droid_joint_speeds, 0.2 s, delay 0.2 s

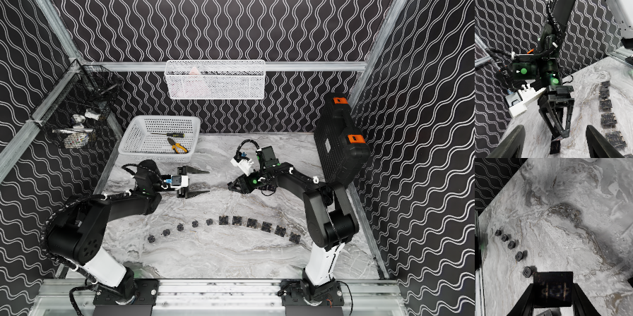R joints 21 103 68 -21 -45 -10, 348 -45 120, 9 80 -60, 73 -46 -50, 37. L joints -17 94 40 56 72 28, 298 51 225, 3 -100 0, -87 -3 -49, 61. Camera -125 -62 879, 63 0 -78, 0 -100 0

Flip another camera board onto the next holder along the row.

[0.00, -0.35, -0.63, 1.14, -0.23, 1.16, 0.66, -0.01, 0.02, -0.02, 0.05, -0.02, -0.04, 0.33]
